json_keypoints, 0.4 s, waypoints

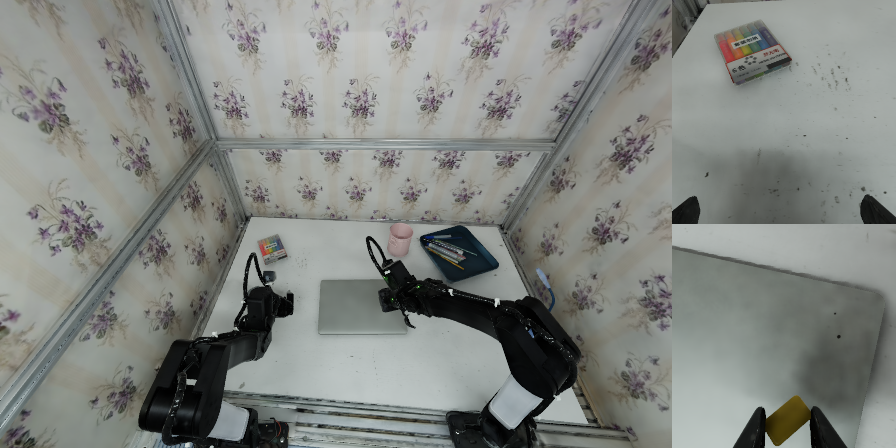R 346 -98 66, 48 16 -86, 21 -98 -6, 27. L 376 270 76, 86 0 -51, -4 -100 -7, 95. Camera -91 62 862, 70 0 -71, -3 -100 -3
{"right": {"points": [287.6, -116.5, 169.5, 340.6, -75.0, 67.4, 350.4, -120.7, 64.7]}, "left": {"points": [272.7, 269.3, 137.6, 373.7, 212.6, 72.3, 377.7, 326.9, 79.8]}}

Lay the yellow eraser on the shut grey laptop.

{"right": {"points": [269.9, -95.4, 154.9, 326.8, -53.5, 55.4, 337.7, -97.0, 53.4]}, "left": {"points": [272.7, 269.4, 137.7, 373.8, 212.6, 72.5, 377.8, 326.9, 80.0]}}
